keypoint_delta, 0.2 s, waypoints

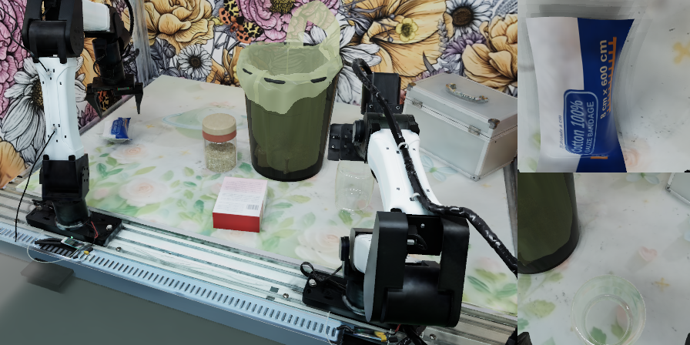R 203 486 787, 7 60 80, 100 1 -9, 93. L -368 582 1124, 1 100 2, 98 -1 21, 94. Camera 668, 0 57 82, 100 0 0

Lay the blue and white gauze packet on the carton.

R500500500496500500505501499 L492501504500501502495498485
